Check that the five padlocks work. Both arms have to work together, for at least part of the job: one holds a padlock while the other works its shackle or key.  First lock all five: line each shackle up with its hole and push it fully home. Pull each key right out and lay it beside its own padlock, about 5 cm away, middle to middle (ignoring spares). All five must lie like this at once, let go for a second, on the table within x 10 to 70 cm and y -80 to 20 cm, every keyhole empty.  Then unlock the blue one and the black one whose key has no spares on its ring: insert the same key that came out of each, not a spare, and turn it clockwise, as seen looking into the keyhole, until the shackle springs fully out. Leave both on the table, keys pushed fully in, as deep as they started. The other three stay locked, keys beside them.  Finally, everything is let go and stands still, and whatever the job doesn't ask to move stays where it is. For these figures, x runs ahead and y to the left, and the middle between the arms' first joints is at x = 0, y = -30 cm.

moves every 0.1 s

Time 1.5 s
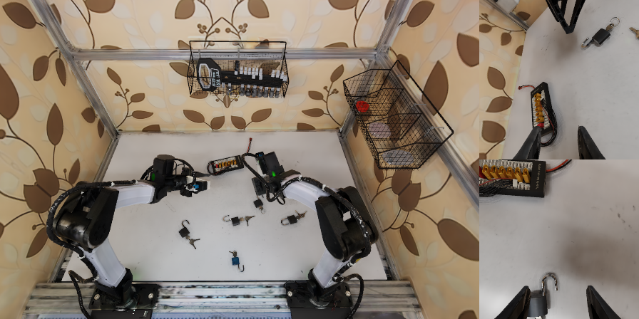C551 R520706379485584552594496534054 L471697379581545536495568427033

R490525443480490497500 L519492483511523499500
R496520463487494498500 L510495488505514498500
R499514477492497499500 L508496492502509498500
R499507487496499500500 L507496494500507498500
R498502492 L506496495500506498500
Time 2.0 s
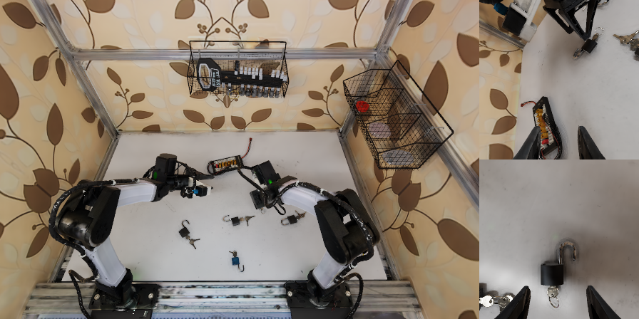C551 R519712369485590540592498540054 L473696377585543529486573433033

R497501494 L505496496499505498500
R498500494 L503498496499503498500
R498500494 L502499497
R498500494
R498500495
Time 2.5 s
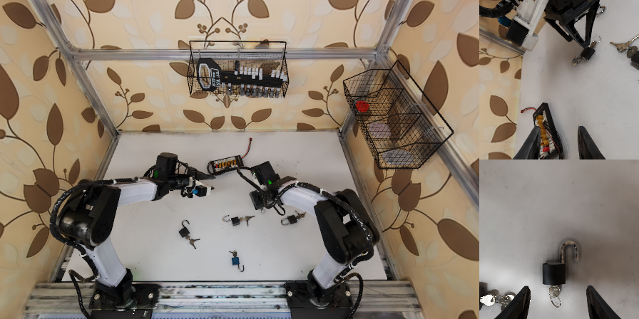C551 R519712368485590540592498540054 L475695376587542525484573434033

R499500496
R500499497
R500499498
hold
hold
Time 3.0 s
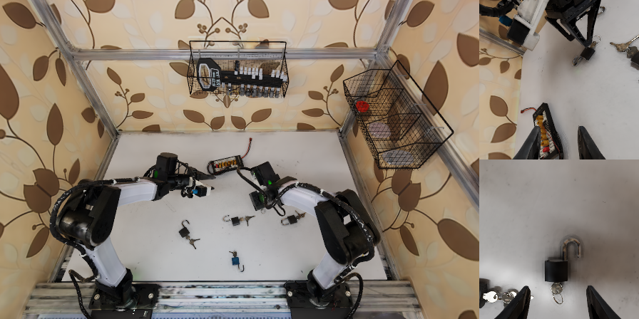C551 R519712367484591539592499540054 L475695376587542525484573433033

hold
hold
R499503501
R499506502
R497516503
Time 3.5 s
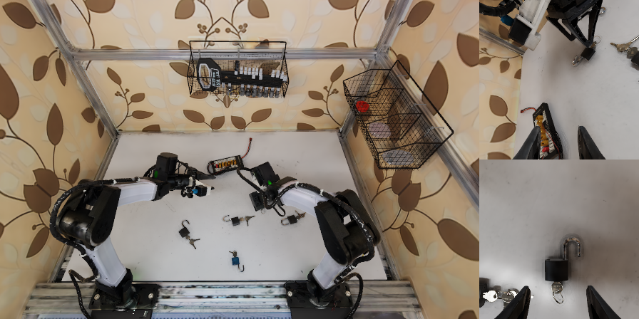C551 R519712367484591539592499540054 L475695376587542525485573433033

R495525505
R495529506
R497530506
R497520507
R497512507
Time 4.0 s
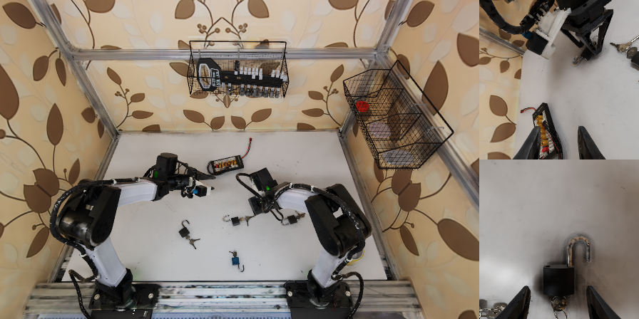C551 R518720367484591538591499540054 L475695376587542525485573433033

R497507507
R499507505
R500508503
R500508502
R500508502
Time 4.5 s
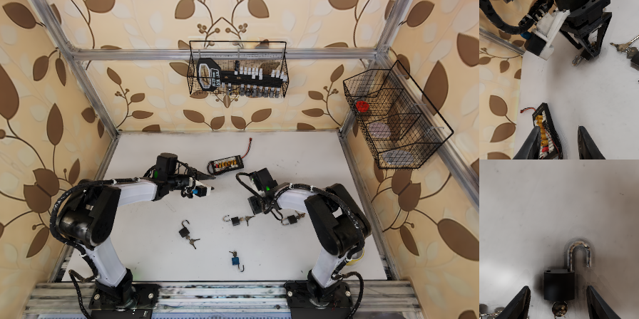C551 R517720368483590539592499540054 L475695376587542525485573433033

R500508502
R500506502499500500460
R500503502500500500460
R500501502500500500464
R501500501500500500471
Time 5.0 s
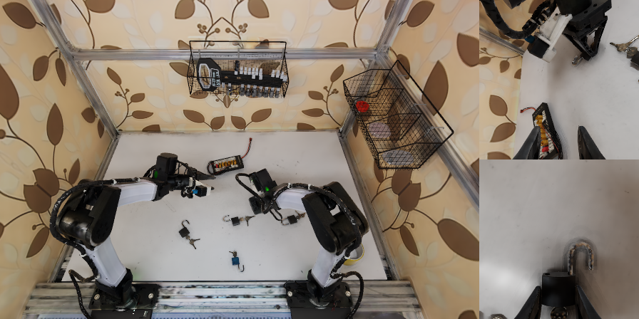C551 R517722368484591539592499540031 L475695376587542526485573433033

R501500501500500500471
R501501500500500500471
R501496500
R500492500
R500479500
R500466500
R496458502498491500490
R490452506498483501490
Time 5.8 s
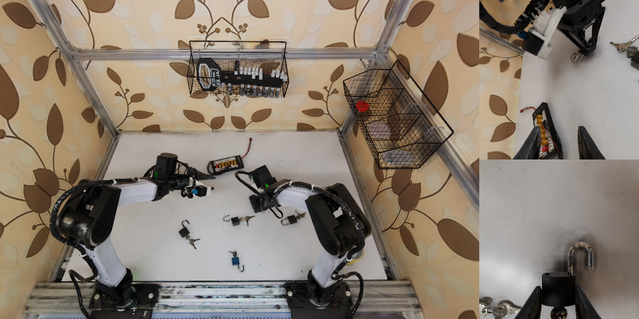C551 R517717368484592535590500543031 L475695376587542526485573433033

R481462508495465503490
R476474504492451503490
R473485501492440507490
R471491496492434511490
R471487494497432519490 L503500501
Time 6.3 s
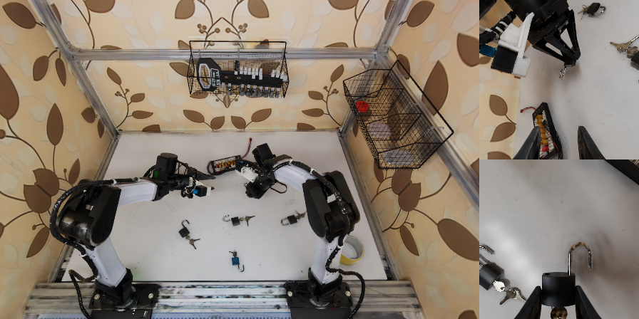C551 R509710375463592513554509584031 L475695376587542526485573433033

R470480496501433526490 L507501502
R472474498508437533490 L517504505
R474470498512441538490 L526508508
R480472494510454535490 L525507510
R484474491508466529490 L519500512
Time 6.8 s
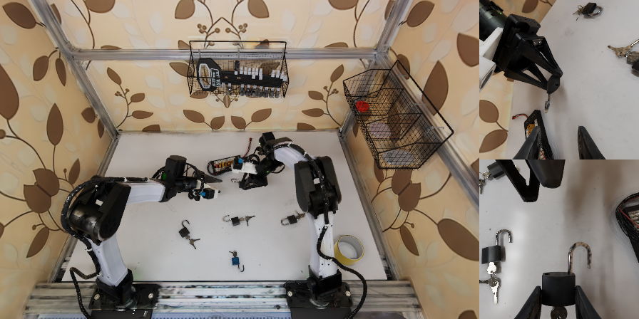C551 R502707382435575487487506599031 L481700375587544523483571432033

R488477487504479521490 L510493512503498499500
R491479486501487514490 L506491511503498499500
R493482488499493510490 L505492509
R495484491497496507490 L504493507
R495486492497497506490 L504493507
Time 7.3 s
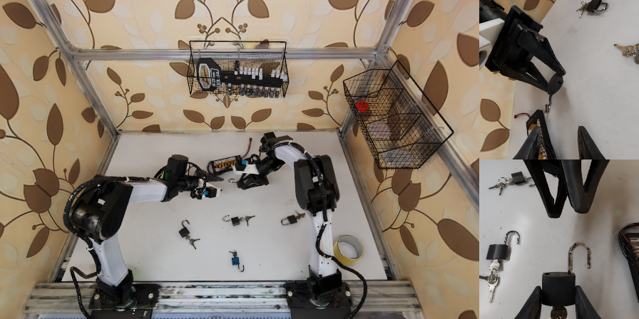C551 R500705380430569482474499596031 L482700377586544525484572432033

R496487492496498505490 L504494506
R497489494496499504490 L504495505
R498493494497500503490 L503498502
R499496496
R500498498
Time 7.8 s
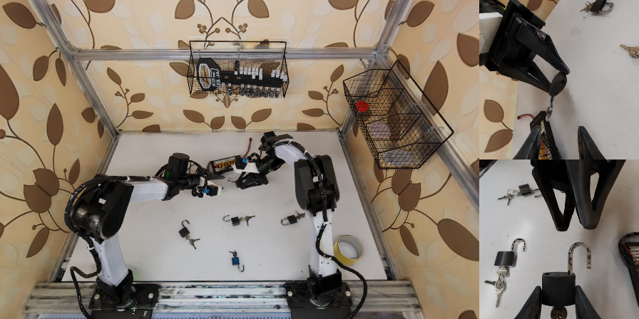C551 R499702379427565479472500596030 L483698378587543526484572433033

hold
hold
hold
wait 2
L504500502501501501500
L508501503502501502500
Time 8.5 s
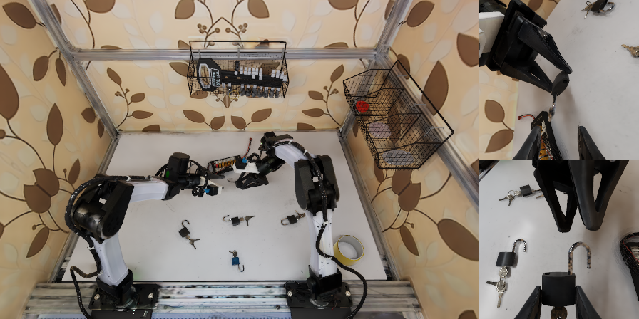C551 R499702378427565478472501596031 L484698379587542526484573434033

L514502505504502504500
L518504504505503506500
L514506503504503506500
L507507501502502506500
L500508499501501505500
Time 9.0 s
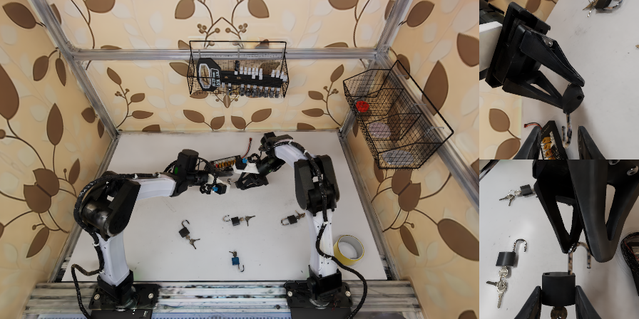C551 R499702378427565478472501596031 L490697381586544526480576438033

L497507498500500504500
L498506498500501503500
L498506497
L498505497
L498504497
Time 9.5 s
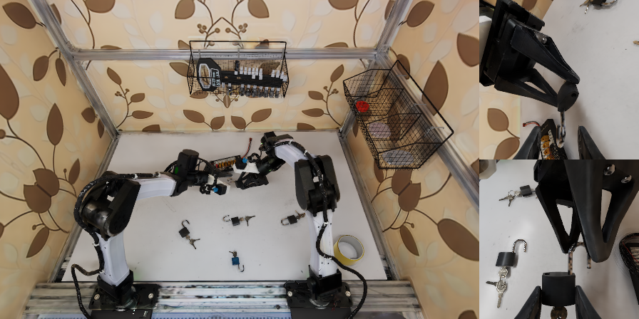C551 R499702378427565479472500596031 L490698381585546526478576438033

L499503498499500501467
L499502499499500501467
L499501500499500500487
hold
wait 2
L499500499492496498498
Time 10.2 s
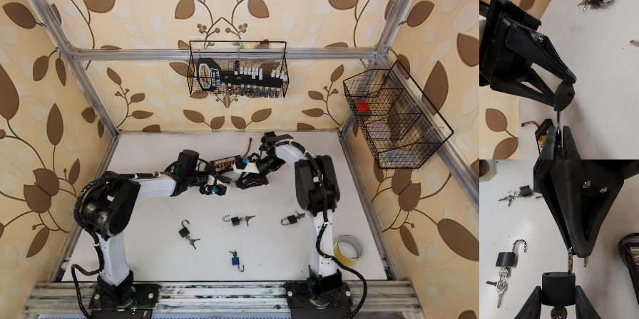C551 R499702379427565479472500596031 L489699381585546525477575438004

L498500498485493496498
L497501496472485492498
L496501495461480489498
L497502494453476487498
L497501493450473486498
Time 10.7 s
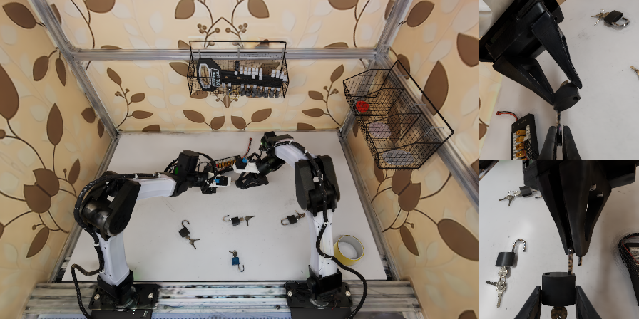C551 R499702379427565479472500596031 L489699380585547525497550413004

L499501492448472485498
L498500493448471485498
L498499494447471486498
L498498494447471486498
L498497494447470486498
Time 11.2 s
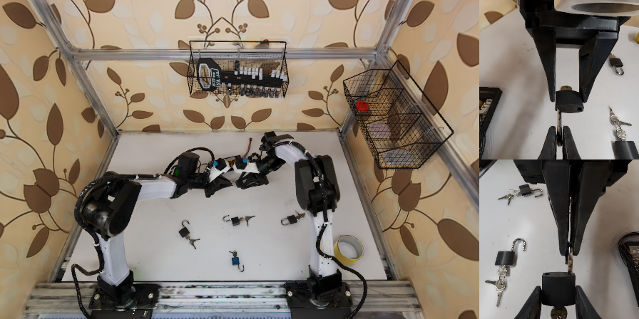C551 R499702379427565479473500596031 L490700378585547523532488406003

L497496494447470487498
L498496494448470487498
L498495495448470487498
L498495496448469487498
L498494497448469487498
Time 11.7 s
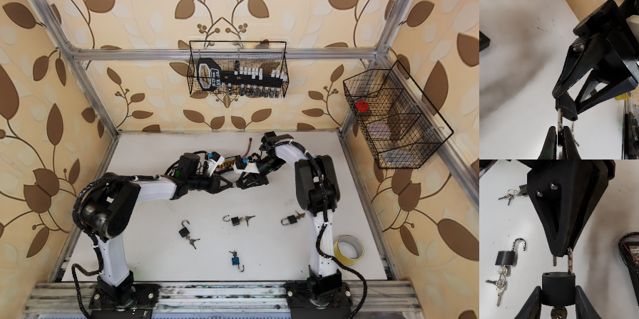C551 R499702379427565479472500596031 L491699377586547521550432447003

L498494498448469488498
L498494499448469488498
L497495499456473490498
L497495500463476492498
L497497500476483495498
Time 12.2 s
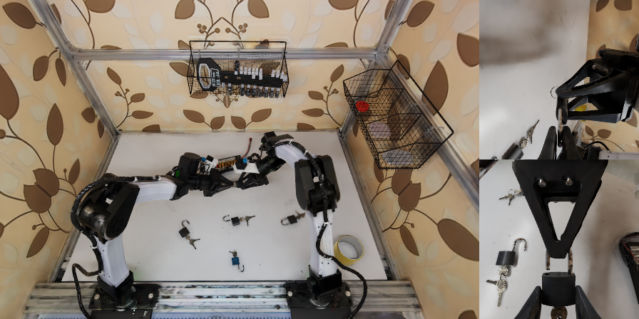C551 R499702378427565479472500596031 L492697376586546521546411505003

L497498501486488498498
L497499501493492500498
L497499501497494501498
L497499501499495502498
L497499501500496502498
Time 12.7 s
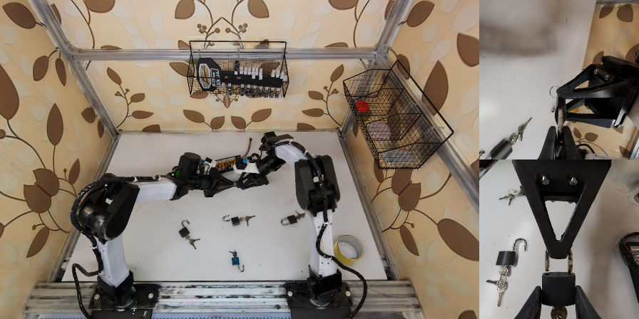C551 R499702378427565479472500596031 L492697376586546521544411516003

L497499501500496502498
L496500501500496502498
L497500500500497502498
L497500500
L497500501
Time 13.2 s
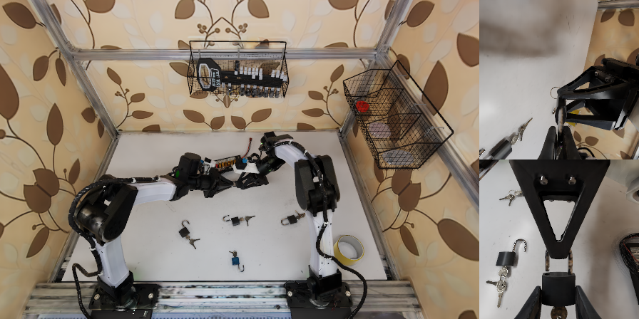C551 R499702378427565479472500596031 L492697376585548523545412517003

L498500501
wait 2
L503503501
L508504502499499499498
L513507504498499499498
L518510506497498499498
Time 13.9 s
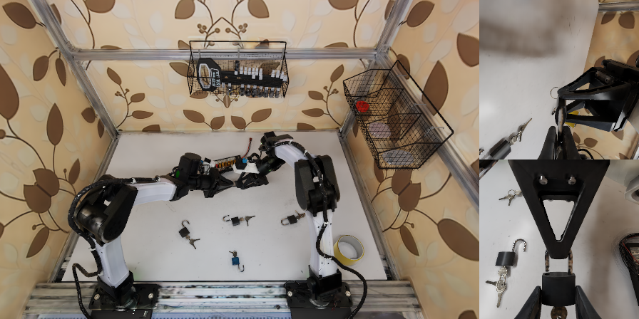C551 R499702379427565479472500596031 L492697377584548524544413519003

L521511507
L523513507
R496499498 L520512505501501500498
R494498497 L516511504503503500498
R492497496498498503490 L514509503504503500498
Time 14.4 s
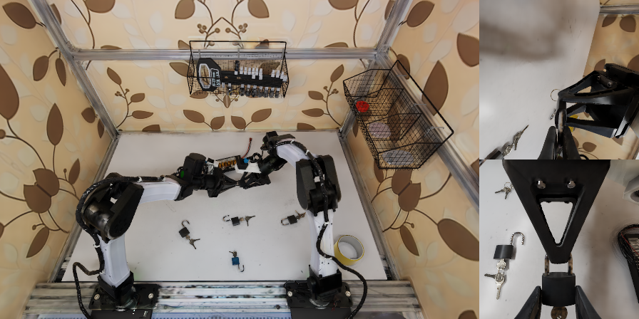C551 R502703380429568481474500596031 L495699378584548525544413521003

R492496496498498503490 L514509502504504500498
R492496496498498504490 L514509502505504501498
R492496496498498504490 L514509502505504501498
R492496496498498503490 L514509502506504501498
R492495496498498504490 L515509503506505501498
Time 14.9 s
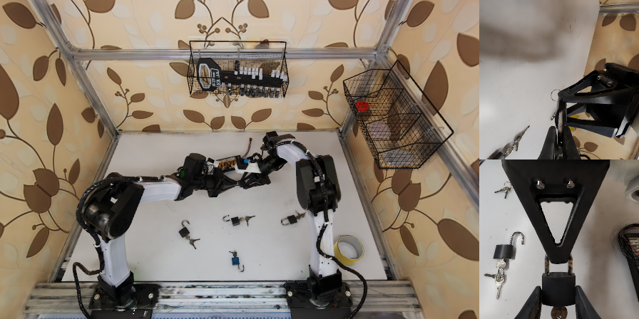C551 R502703380429568481474500597031 L495699378584548525545413519003

R492495496499498504490 L515509503506505501498
R492495496499498504490 L515509503506504501498
R492495496499498504490 L515509503506504501498
R492495496499498504490 L515509503506504501498
R492495496499498504490 L515509503506504501498
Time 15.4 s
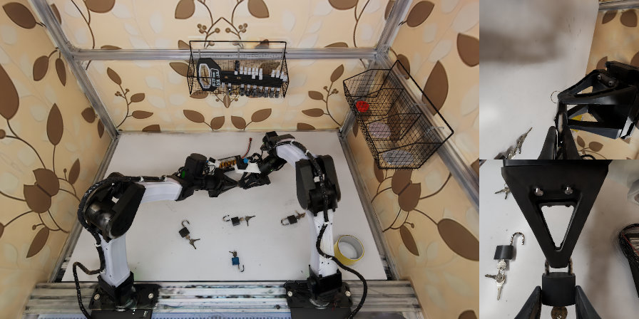C551 R501703380429568480474501597031 L496699378584549525546413515003

R493495497499498504490 L514508503506504500498
R494495497499498504490 L513507503505504500498
R494495497499498504490 L514507503505504500498
R494495497499498504490 L514507503503503500498
R494495497500498504490 L514507503502502499498
R494495497500498504490 L514507503501502499498
R494495497500498504490 L514507503500501498498
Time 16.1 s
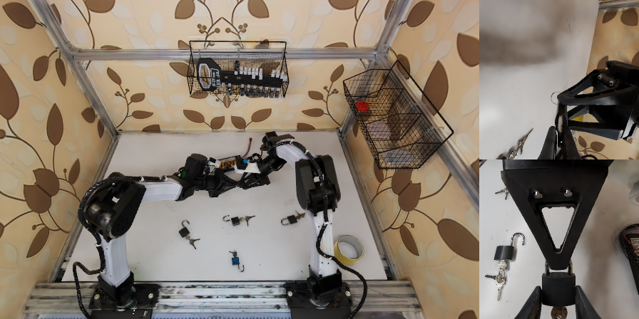C551 R501703379429568480474501597031 L496700378584549525547413514003

R494495497500498504490 L509504502499501498498
R494495497500498504490 L505501500
R494495497500498504490 L498498498499501498498
R494495497500498504490 L492495496
R494495498500498504490 L487493495
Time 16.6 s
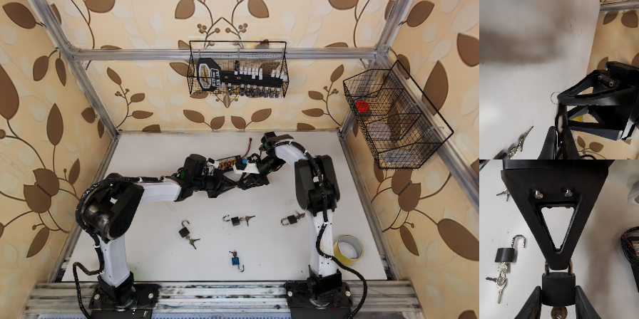C551 R500703378429567479473501596031 L494699377583550525547413516003

R498496500500499503490 L488491494499502498498
R502497502 L493493497500502498498
R506500504 L497496499500503497498
R508503504 L499499499500503498498
R508504505 L499500500500503498498
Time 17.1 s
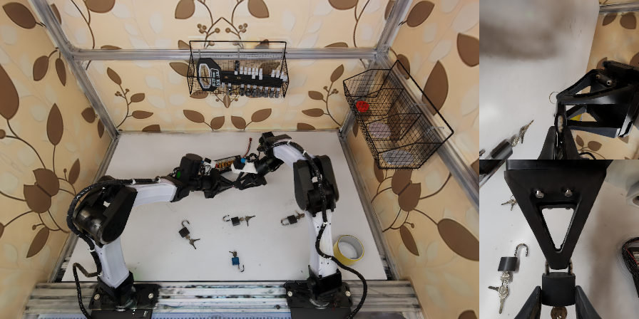C551 R497701377426564477472502596031 L492697376583550526547413517003

R508504505 L499500500500503498498
R507504504 L499500500500503498498
R506504504 L499500500500503498498
R506504504502500498490 L499501500500503498498
R506505504503500498490
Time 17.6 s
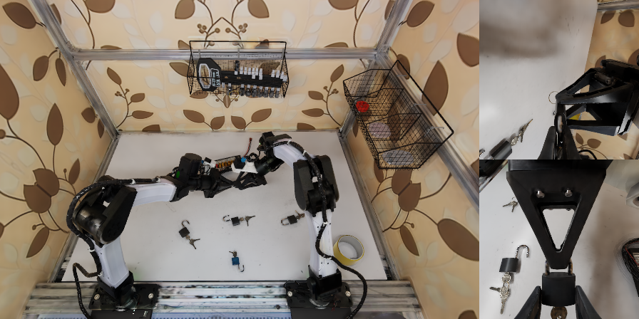C551 R497701377426563477472502596031 L492696376584548525546413516003

R506506504502500497490 L500502500
R506506504502500497490 L500503500
R506507503502500497490 L500503500
R506506503502500497490 L500503499
R505506502502500497490 L500502499
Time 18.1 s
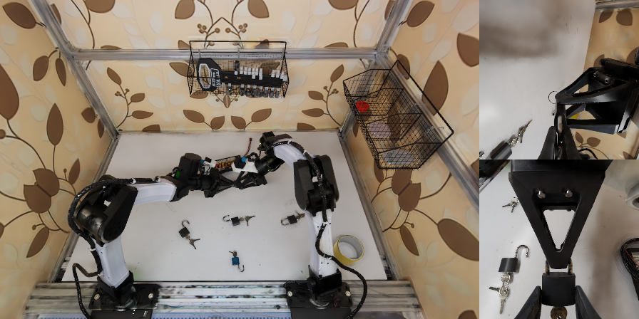C551 R497701378425562477472502596031 L492696376585547524545412515003

R505506502502500497490 L499502499
R505505502502500497490 L499502499
R505505502502500497490 L501503499
R504505502502500497490 L502503500
R504505502502500497514 L505505500
R503505501501500497514 L506506501
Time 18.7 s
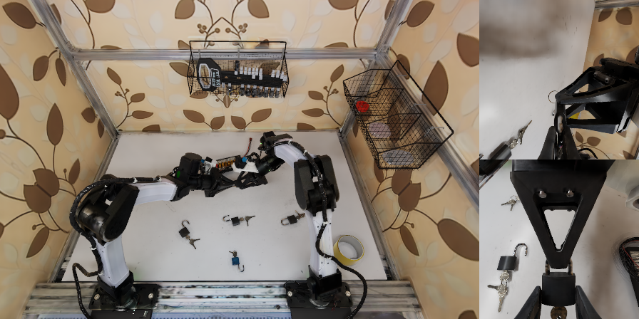C551 R499701379426564478472500596037 L492698377585548523545412515003

R503505500501500497513 L505505500
R495501496497501499500 L508497500
R490499492495500501500 L511487500504500498498
R490499492495500502500 L512484501506500497498
R497502495495501504500 L512483502506500497498
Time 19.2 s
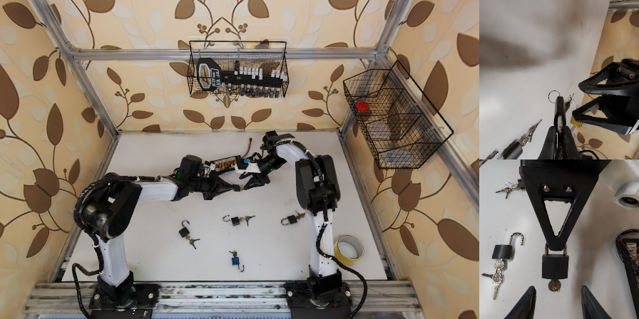C551 R501703380428567480471497596043 L491702376583552521548415520004

R504505497495501505500 L512483502506500497498
R506506498495501506500 L510484503506500497498
R506506500495501507500 L509484504505500497498
R501503498494501506500 L507485504505499497498
R496500495494501506500 L504487505504499498498
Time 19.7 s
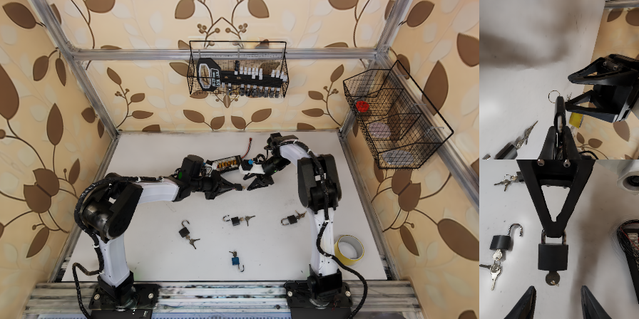C551 R505706381428566481472497596043 L493701376584550523547413518004

R493497494494500506500 L502490504503499498498
R493496494494501506500 L501492502
R493496494494501506500 L500493501
R493496494494501505500 L500496500
R494497494494501504500
